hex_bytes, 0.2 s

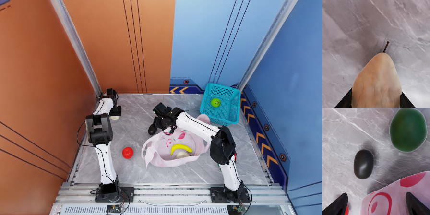R 8 784 474, -22 93 31, 94 28 -19, 87. L -331 852 621, -15 96 25, 98 12 14, 57. Camera 905, 1 78 63, 100 -1 0

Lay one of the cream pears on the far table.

7F37818487E27F07EE1987FE7FB805800800800741
